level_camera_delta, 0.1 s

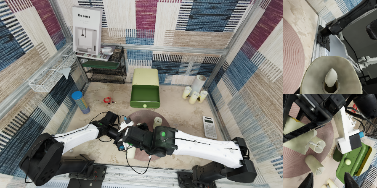R -6 569 254, -26 74 62, -33 -67 66, 47. L -40 664 229, 90 18 -40, -9 -80 -59, 52. Camera 817, 1 75 66, 100 -1 0

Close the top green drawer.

R505485540503535534501 L506513524555505480459
